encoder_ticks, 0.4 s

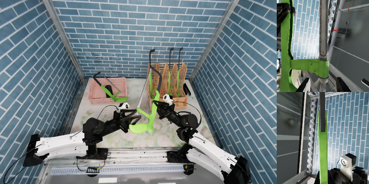R joints 39 46 27 46 -24 108, 186 -69 384, 38 83 41, 6 42 -90, 8. L joints -71 44 33 39 3 -110, 91 26 423, 25 -84 48, 18 52 83, 40. Camera -148 34 882, 63 -2 -78, 3 -100 5
2490,2576,2358,2572,1774,3274,8,1242,2544,2418,2496,2077,797,40

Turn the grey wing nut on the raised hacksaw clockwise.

2488,2572,2375,2562,1771,3271,0,1249,2550,2430,2499,2089,803,39
